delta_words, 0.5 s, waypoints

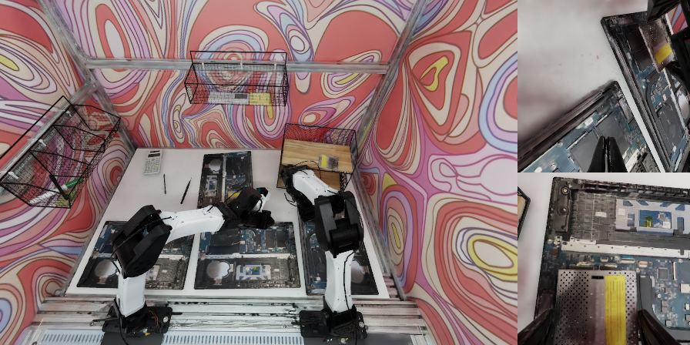R 225 785 451, 53 85 0, 3 -2 -100, 78. L 52 776 399, 68 70 22, 71 -56 -42, 0. Camera 846, 0 77 64, 100 -1 0

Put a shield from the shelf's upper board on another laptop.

R right 6 down 8 near 1 tipaway 1 cw 3 tipright 1 close 10 L right 9 up 8 ccw 6 tipright 3
